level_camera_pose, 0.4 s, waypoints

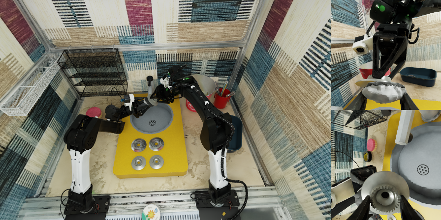R -68 602 588, -74 64 22, 67 73 15, 42. L -110 614 572, 93 -27 25, 30 17 -94, 45. Camera 853, -2 77 64, 100 2 0
R483651397426564522567573515042 L473653393593473525530517406045

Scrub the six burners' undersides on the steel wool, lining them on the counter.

R476645391426564518567573515028 L473654393594474523528516405041
